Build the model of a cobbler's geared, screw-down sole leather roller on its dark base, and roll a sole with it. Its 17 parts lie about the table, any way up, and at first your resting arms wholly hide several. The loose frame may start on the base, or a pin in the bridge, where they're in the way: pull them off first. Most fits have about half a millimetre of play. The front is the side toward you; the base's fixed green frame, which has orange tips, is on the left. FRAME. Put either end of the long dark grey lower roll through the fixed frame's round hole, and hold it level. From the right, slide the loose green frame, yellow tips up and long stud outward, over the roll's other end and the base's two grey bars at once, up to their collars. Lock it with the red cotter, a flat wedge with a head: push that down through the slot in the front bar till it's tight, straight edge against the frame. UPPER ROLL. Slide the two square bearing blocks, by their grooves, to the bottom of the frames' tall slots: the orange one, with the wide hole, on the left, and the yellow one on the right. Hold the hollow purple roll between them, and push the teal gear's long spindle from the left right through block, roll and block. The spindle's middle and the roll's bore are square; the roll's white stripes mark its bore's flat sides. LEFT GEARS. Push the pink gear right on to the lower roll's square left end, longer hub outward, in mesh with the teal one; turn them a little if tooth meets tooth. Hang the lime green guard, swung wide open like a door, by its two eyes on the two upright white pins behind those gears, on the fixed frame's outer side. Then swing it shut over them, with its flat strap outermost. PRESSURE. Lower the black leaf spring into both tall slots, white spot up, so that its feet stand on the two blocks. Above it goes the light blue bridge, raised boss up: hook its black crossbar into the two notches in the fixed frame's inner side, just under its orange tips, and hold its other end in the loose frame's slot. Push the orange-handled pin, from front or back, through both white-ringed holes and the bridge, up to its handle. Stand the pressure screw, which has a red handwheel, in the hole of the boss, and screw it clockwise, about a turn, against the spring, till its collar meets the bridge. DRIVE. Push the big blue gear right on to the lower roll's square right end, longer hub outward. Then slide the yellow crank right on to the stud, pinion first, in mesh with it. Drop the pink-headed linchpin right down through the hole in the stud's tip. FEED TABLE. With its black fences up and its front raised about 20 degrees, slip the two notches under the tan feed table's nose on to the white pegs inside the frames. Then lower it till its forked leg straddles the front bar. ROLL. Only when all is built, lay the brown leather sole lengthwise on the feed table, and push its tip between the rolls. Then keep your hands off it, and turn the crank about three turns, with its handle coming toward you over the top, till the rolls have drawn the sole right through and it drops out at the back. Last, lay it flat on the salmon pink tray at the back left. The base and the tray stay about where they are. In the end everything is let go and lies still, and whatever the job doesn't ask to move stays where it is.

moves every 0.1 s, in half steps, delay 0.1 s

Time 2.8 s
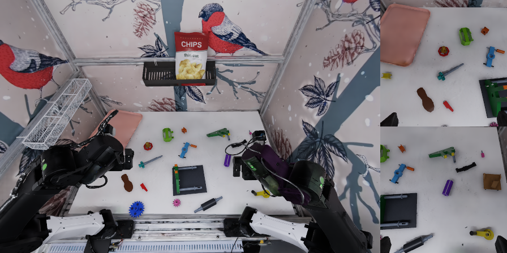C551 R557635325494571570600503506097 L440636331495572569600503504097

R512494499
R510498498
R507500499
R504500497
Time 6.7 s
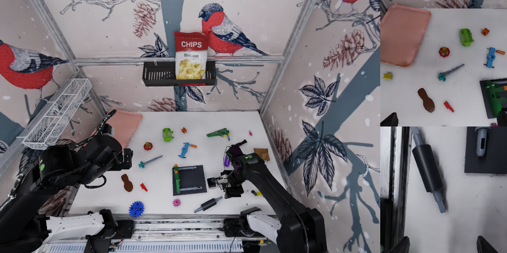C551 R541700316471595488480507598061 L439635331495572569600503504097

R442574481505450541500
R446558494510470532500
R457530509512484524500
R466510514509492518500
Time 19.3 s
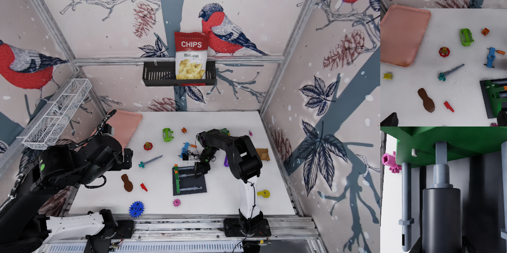C551 R508713341458577452491549587032 L439635331495572569600503504097

hold
hold
hold
R496502498
R490502497496500503490
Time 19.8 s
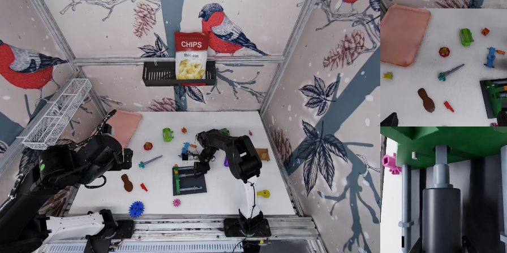C551 R508713341458577452491549586032 L439635331495572569600503504097

R488502496
R486502497
R481502497499500502490
R481502497
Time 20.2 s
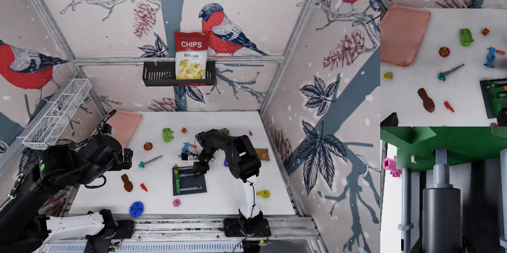C551 R507713341457575451491551586032 L439635331495572569600503504097

R481502497
R480502499
R480502499
R478502499
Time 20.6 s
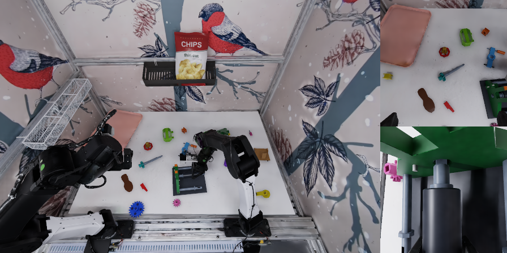C551 R505713341456575451491551586032 L439635331495572569600503504097

R478502499
R480500499
R479500498
R479500498
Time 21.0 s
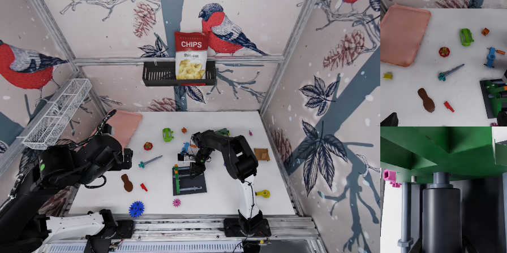C551 R502713341456575451491551586032 L439635331495572569600503504097

R479500498
R482500500
R489500499
R493500501
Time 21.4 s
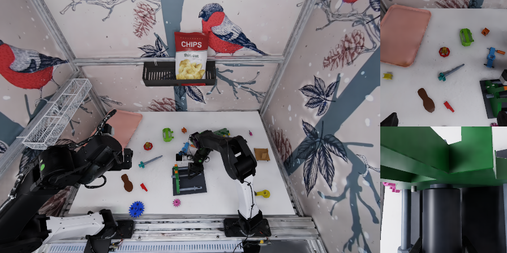C551 R500713341456575451491551586032 L439635331495572569600503504097

R493500501
R493500501
R493500501
R493500501
R493500501
R495500502
R495500502
R495500502
R495500502
R500500500500500500490
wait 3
L513524505490508506490
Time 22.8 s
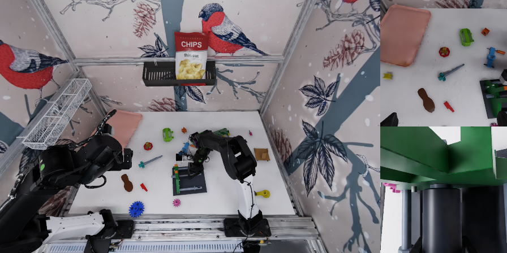C551 R500713340457575450491551585032 L439635331495572569600503504097

L524548510480516512490
L542588520464532517478
L557612525453546516483
L570634530443562509472
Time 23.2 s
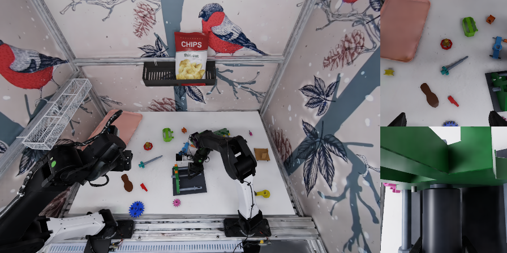C551 R500713340457575450491551585032 L440644332492579561599510499076

L581642531442574499480
L588640531447582481472
L593628529454588467482
L599616527464590452480
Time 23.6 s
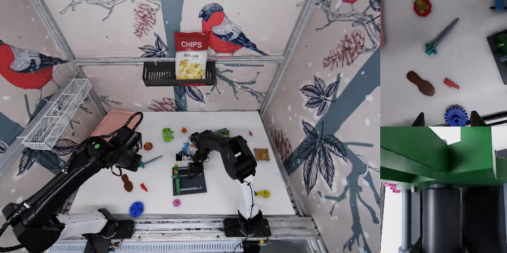C551 R500713340457575450491551585032 L446670337500595531595510470040

L602608529473590440489
L604596526483586430494
L603582523490582420500
L601568519501574412500
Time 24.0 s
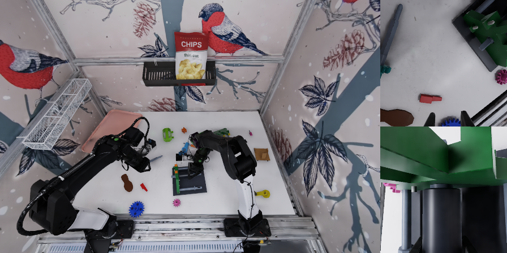C551 R500713340457575450491551585032 L456691340528596504578480440025

L594558516507568406500
L584544508516558402500
L576532506523552397500
L570516501525540405500
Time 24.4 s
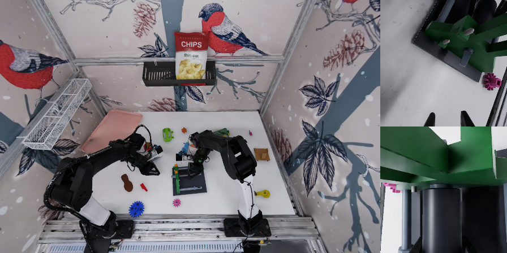C551 R500713340457575450491551585032 L465705340561579488546453424025

L568506500528532413500
L566490499523520435500
L561484500518514453500
L546476502512508468500
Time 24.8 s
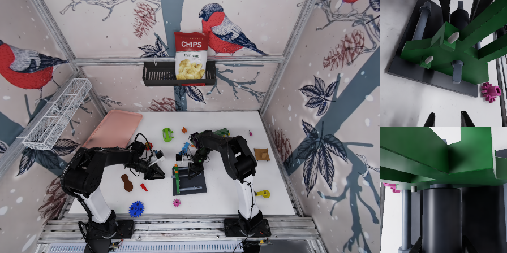C551 R500713340457575450491551585032 L472711339581557485520449416025

L531478501505506478500
L518482496499504484500
L513484493496504486500
L512486490495504488500
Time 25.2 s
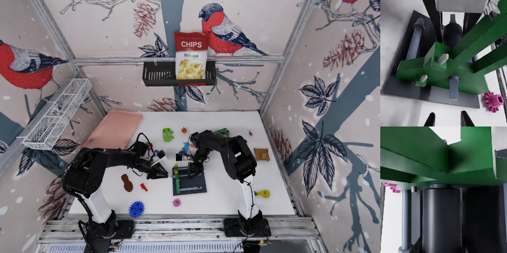C551 R500713340457575450491551585032 L475710340584553487516453413025

L512488490493504487500
L509490491494502490500
L506494494495502493500
L505496496
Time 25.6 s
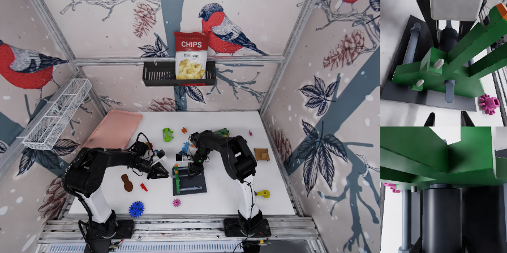C551 R500713340457575450491551585032 L476708340586549485513451414025

L502498496
hold
hold
hold
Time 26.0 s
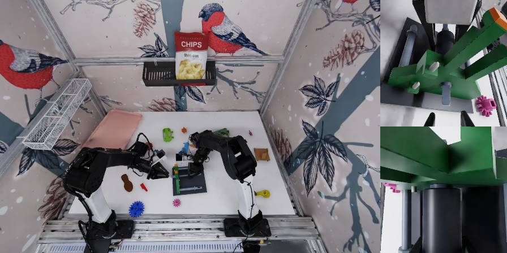C551 R500713340457575450491551585032 L477708339587547484512450414025

hold
L504502502
L506500501504502502500
L511502501
L510504503
L516508504
L518512505
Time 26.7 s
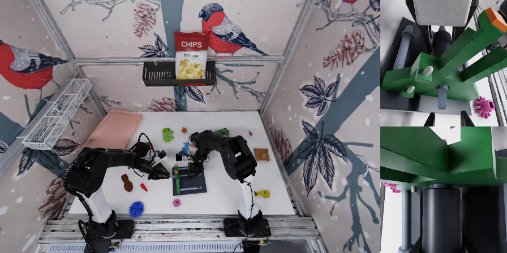C551 R500713340457575450491551585032 L478708338586547483510450414025

L514512503
L512514504
L511514506503496504500
L513516505503496504500
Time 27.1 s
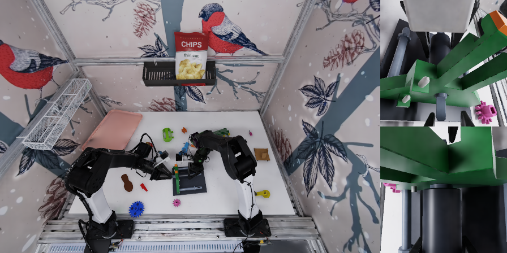C551 R500713340457575450491551585032 L481708338587546482509450414025

L509514505503496504500
L510514507504496505500
L511514510504496505500
L509514509503496506500
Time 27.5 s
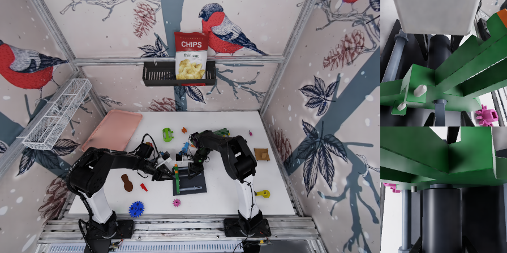C551 R500713340457575450491551585032 L483709337587546482509449414025

L503514508503496506500
L498512508503496506500
L495512509503496506500
L496512507503496506500
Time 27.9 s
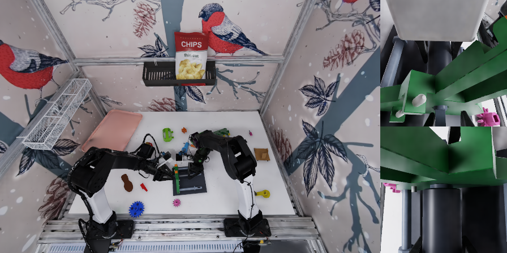C551 R500713340457575450491551585032 L484710337587546482509449414025

L496512507503496506490
L496508507504496505490
L497506505503498504495
L498502504
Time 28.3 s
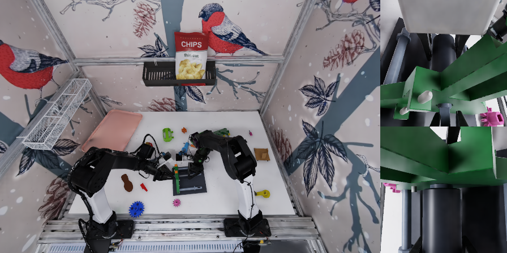C551 R500713340457575450491551585032 L484711338586548483511450414016

hold
hold
L502498501501500498485
L502498501501500498485
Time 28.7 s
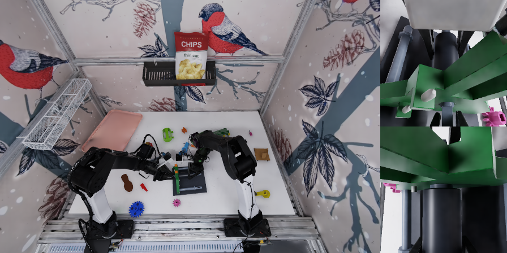C551 R500713340457575450491551585032 L484711338586549484512451414013

L502498501501500498492
L502498501501500498492
L502498501501500498492
hold
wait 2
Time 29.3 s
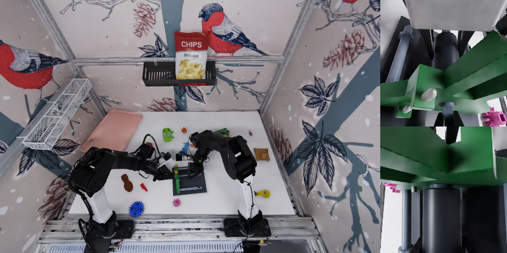C551 R500713340457575450491551585032 L484711338586549484512451414010

hold
R500500500500500500514
R500500500500500500514
R500500500500500500513
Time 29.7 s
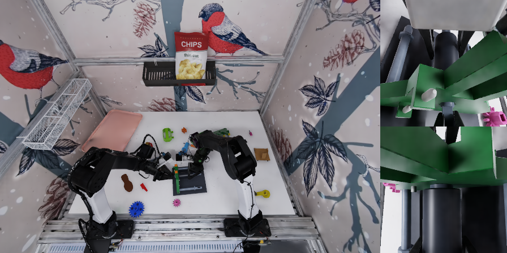C551 R499713340456575450491551586038 L484711338586549484512451414010

R511506501
R529492513499502493500
R539476525500502491500
R550454538500502491500
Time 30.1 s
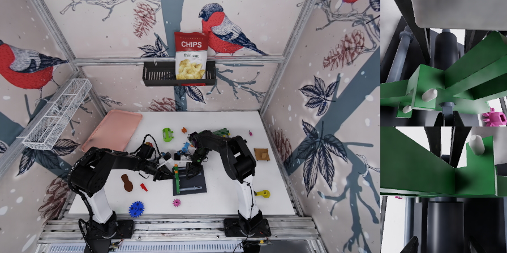C551 R498711341454574451489551586044 L484711338586549484512451414010

R562442542498500490500
R569468545497522480500
R574496548493544471500
R575522551489566465500
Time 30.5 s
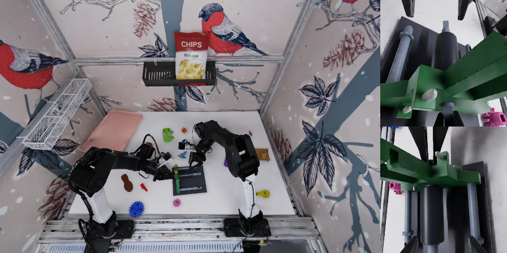C551 R503703351450575457496548588044 L484711338586549484512451414010

R572526561491580466500
R568520572496588469500
R567512583499594472500
R567508587501596478500
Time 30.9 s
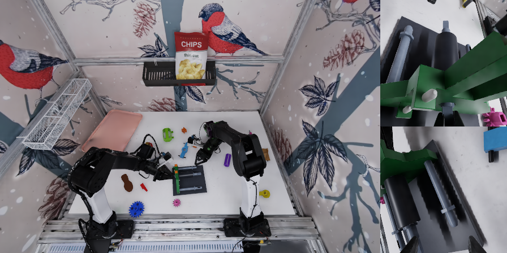C551 R512707360446579470535553577044 L484711338586549484512451414010

R569506588500598479500
R573504588499600484500
R576498588499602488500
R581494586501602494500
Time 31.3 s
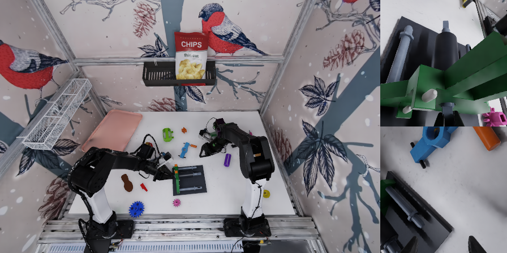C551 R521708372443582493569553549044 L484711338586549484512451414010

R584488585501602498500
R586482586503602504500
R588478582503602506500
R592472578505602512500
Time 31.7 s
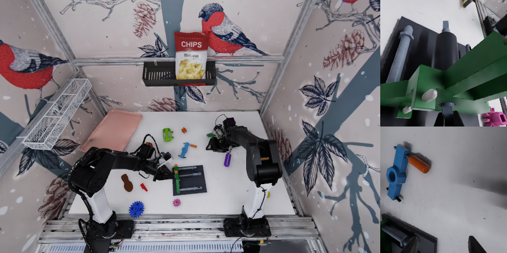C551 R533708382444581516583555509044 L484711338586549484512451414010

R596466576506602514500
R598460572509600518500
R600456568511598522500
R599454561512594524500
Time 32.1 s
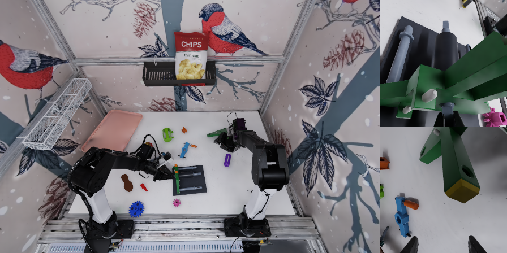C551 R545706390449577539572562469044 L484711338586549484512451414010

R599452557514590525500
R594454554516584526500
R590456552517580527500
R564480554517562518500
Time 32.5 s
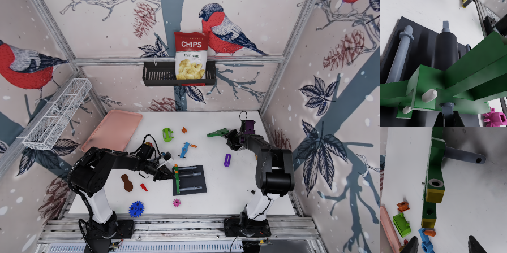C551 R557702395458570557544571445044 L484711338586549484512451414010

R542500558516544508500
R528502546515528501500
R523508533511518497500
R523500521510514494500
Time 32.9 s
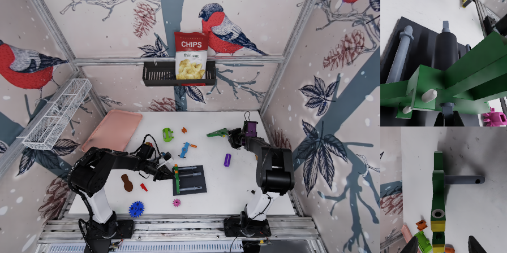C551 R561702400462565566526576441044 L484711338586549484512451414010

R523496517509512491500
R522498514507512490500
R523500512507510490500
R520502509506508489500
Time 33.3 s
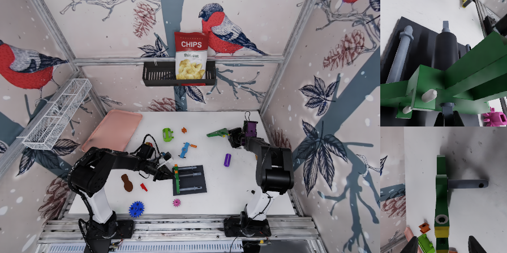C551 R561702402464563568525577442044 L484711338586549484512451414010

R513502505504506493500
R508504502503504495500
R504502500
hold
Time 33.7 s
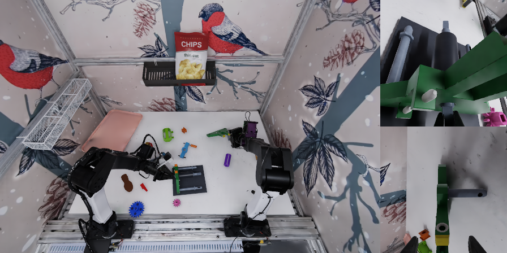C551 R563702403469563571526578442044 L484711338586549484512451414010

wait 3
R491506509499496502500
R486512518
R483516523
R483510527
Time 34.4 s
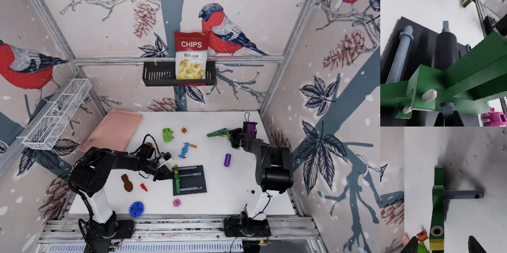C551 R563705403468564570526577441044 L484711338586549484512451414010

R488498532
R493490535506498501500
R494492533
R497492528
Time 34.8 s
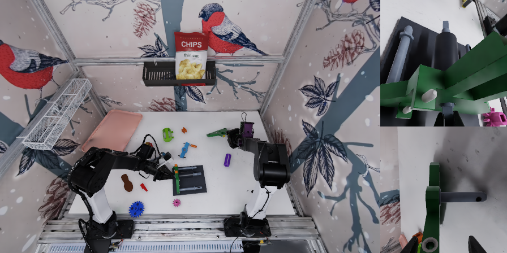C551 R561707405467565569527576441044 L484711338586549484512451414010

R494496524
R493496526
R494494524504502500495
R496490520504502500495
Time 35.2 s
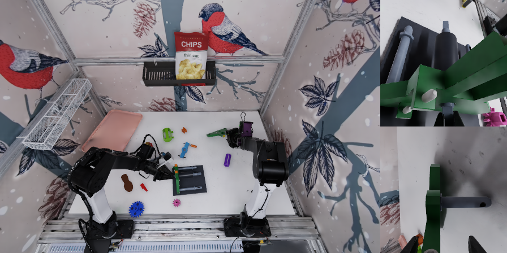C551 R560709407467565569527576441044 L484711338586549484512451414010

R500486518
R501486516
R501488516
R501488516
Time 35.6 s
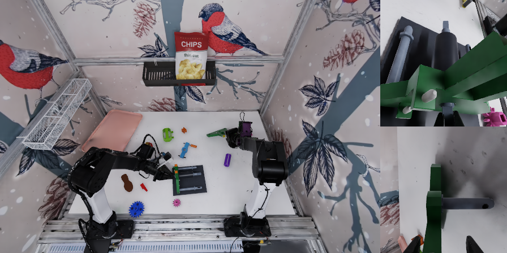C551 R560709407467564569528576442040 L484711338586549484512451414010

R500490513504502502489
R501494507502500501489
R499500502499500502494
hold
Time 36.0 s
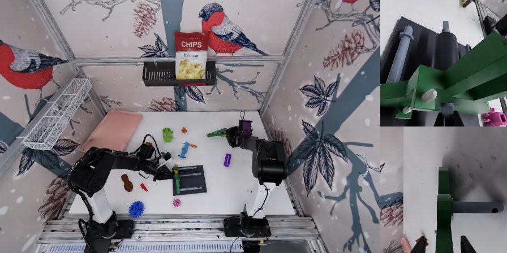C551 R560707409467563571527578443030 L484711338586549484512451414010

hold
hold
R499502497500500500490
R499502497500500500489
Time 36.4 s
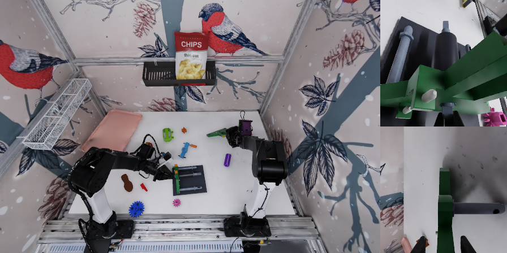C551 R560707410468563571527578443028 L484711338586549484512451414010

R499502497498500499494
hold
hold
hold
R499502497500500500481
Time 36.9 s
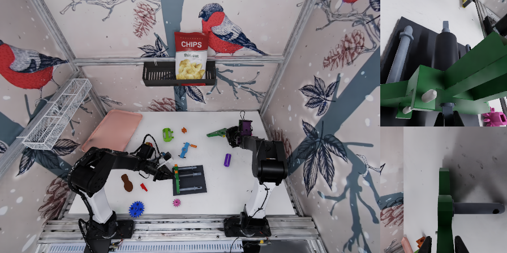C551 R560707410467563571527578443019 L484711338586549484512451414010

R499502497500500500481
R501500498500500500487
R501500498500500500487
R501500498500500500487
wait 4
R503470499
R505440498
R507420490492488489490
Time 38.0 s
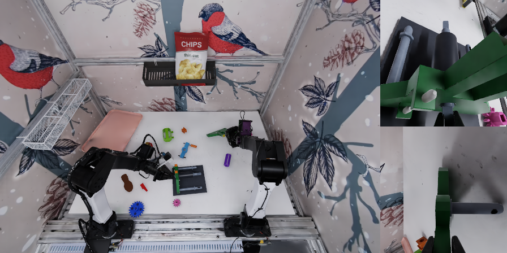C551 R560707409468564570526577442014 L484711338586549484512451414010

R510402485487476477490
R477408463484456462490
R443428432478442452490
R422458391470432446490
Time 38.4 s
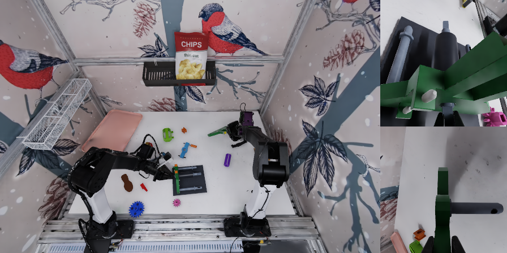C551 R559698408468573561541568440014 L484711338586549484512451414010

R411476369465424446490
R430474359465424446490
R451464361469424447490
R464452359473424449490
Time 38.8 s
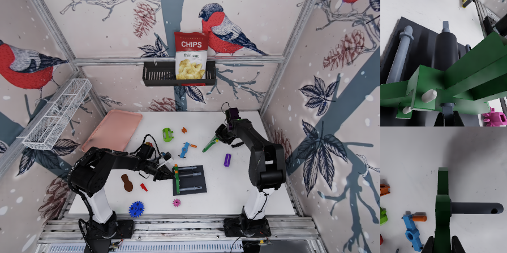C551 R543697390470589533576544452014 L484711338586549484512451414010

R468448352473422452490
R464460341472420454490
R462472333471420456490
R460494350476432460490
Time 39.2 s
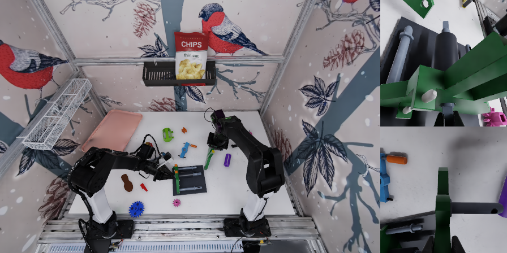C551 R533693370482598511597519484014 L484711338586549484512451414010

R460514366479446466490
R470528407486468475490
R473530445491486484490
R491516479496498491490
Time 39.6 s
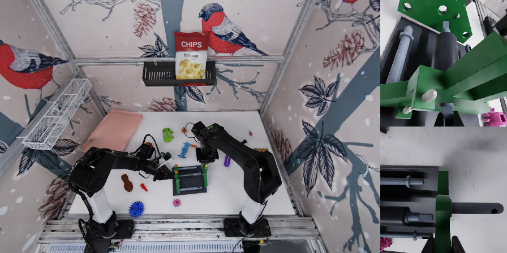C551 R522695351494600499599506513014 L484711338586549484512451414010

R504510493497504492490
R511506497497506494490
R512504495497506494490
R511504492497504494490
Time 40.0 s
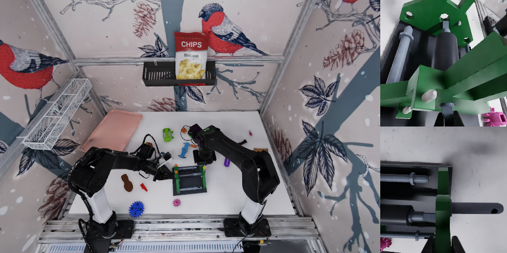C551 R520697351496600499599504514014 L484711338586549484512451414010

R513504493497504494490
R511504492496502495490
R509502491496502495490
R509502491
